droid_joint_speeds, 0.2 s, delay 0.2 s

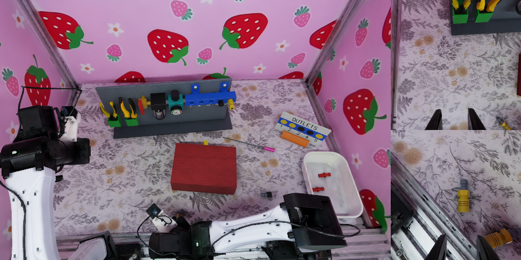R joints 91 105 66 -22 26 39, 66 125 72, 42 46 -78, 71 -71 -3, 35. L joints 14 64 77 -72 7 12, 252 344 263, 50 0 -87, -1 -100 -1, 27. Camera -90 42 874, 55 -4 -84, -5 -100 1

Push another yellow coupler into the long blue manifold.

[-0.05, 0.08, 0.03, 0.07, -0.02, -0.04, 0.62, 0.00, 0.00, 0.00, 0.00, 0.00, 0.00, 0.71]
